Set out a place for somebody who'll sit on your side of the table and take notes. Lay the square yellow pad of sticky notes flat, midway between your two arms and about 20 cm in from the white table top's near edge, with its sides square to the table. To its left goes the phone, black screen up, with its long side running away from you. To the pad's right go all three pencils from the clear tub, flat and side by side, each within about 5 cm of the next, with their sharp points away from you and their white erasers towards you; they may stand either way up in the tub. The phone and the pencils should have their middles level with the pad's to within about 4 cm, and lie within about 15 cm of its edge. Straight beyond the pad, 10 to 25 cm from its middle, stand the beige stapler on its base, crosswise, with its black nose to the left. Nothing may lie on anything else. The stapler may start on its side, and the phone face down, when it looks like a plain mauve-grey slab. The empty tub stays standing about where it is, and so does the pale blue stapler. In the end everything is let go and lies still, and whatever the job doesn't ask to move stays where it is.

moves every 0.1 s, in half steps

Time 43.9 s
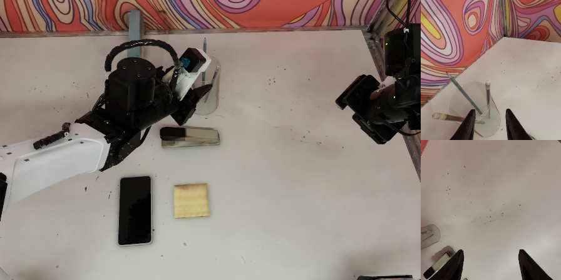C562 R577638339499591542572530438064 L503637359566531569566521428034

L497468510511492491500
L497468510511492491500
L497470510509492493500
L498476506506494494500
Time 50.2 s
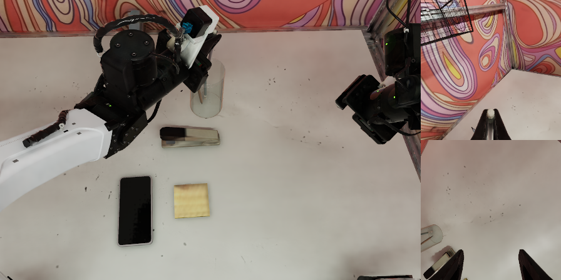C562 R577638339499591542572530438064 L508609362567505574570528434005

L527452424508510527496
L559484400503520540496
L574506385503526550496
L575532377504530562496
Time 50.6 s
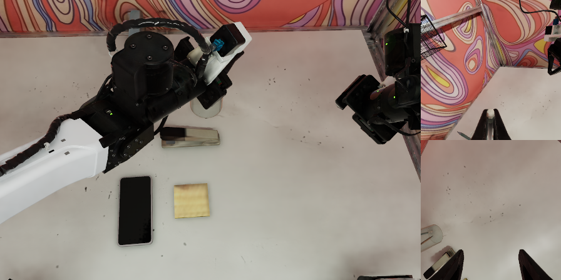C562 R577638339499591542572530438064 L519605346574516565555540427005

L567550374505532573496
L538574382508534585496
L514588389513534595496
L481616400517540605496
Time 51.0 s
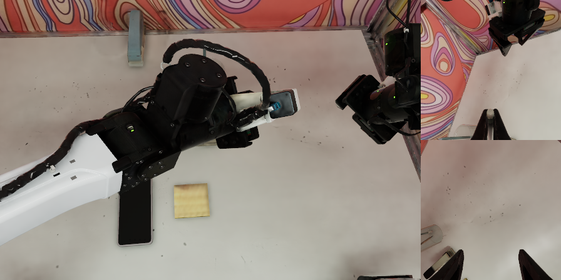C562 R577638339499591542572530438064 L530615328574543551521558421005

L463634405518546614496
L448638412518554616496
L444636416518560614496
L443636420514566611496
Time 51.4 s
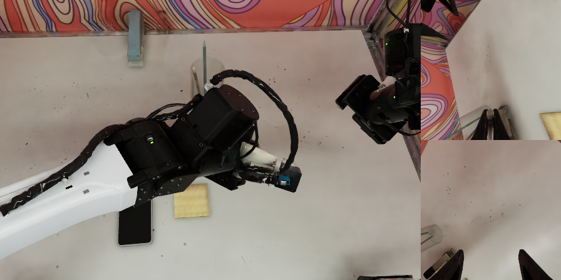C562 R577638339499591542572530438064 L526632314555573540468563429005

L441634420512572609496
L441626422509578605496
L441618424505582603496
L447610428501582596496
